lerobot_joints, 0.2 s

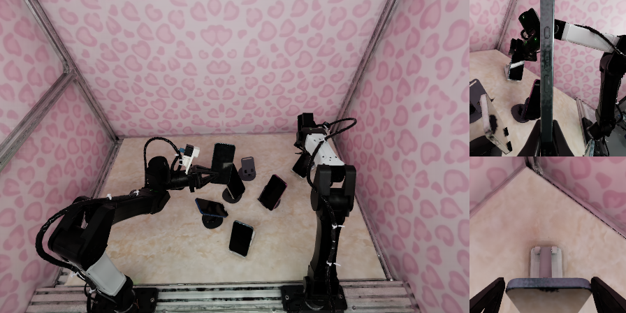R joints -3 126 109 -44 26 39, 536 -403 118, 41 -45 -79, -75 -67 -1, 90. L joints -23 98 49 48 58 -30, 341 10 230, 18 -98 -2, -84 -16 51, 8. Camera -120 -64 882, 64 1 -77, -1 -100 -2
{"right_j1.pos": -2.9, "right_j2.pos": 126.2, "right_j3.pos": 109.5, "right_j4.pos": -44.0, "right_j5.pos": 25.9, "right_j6.pos": 39.1, "right_grip.pos": 99, "left_j1.pos": -22.5, "left_j2.pos": 97.8, "left_j3.pos": 48.7, "left_j4.pos": 48.1, "left_j5.pos": 57.9, "left_j6.pos": -29.7, "left_grip.pos": 9}

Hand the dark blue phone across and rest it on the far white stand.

{"right_j1.pos": -2.9, "right_j2.pos": 126.2, "right_j3.pos": 109.7, "right_j4.pos": -44.2, "right_j5.pos": 25.9, "right_j6.pos": 39.1, "right_grip.pos": 91, "left_j1.pos": -22.5, "left_j2.pos": 97.8, "left_j3.pos": 48.7, "left_j4.pos": 48.1, "left_j5.pos": 57.9, "left_j6.pos": -29.7, "left_grip.pos": 0}
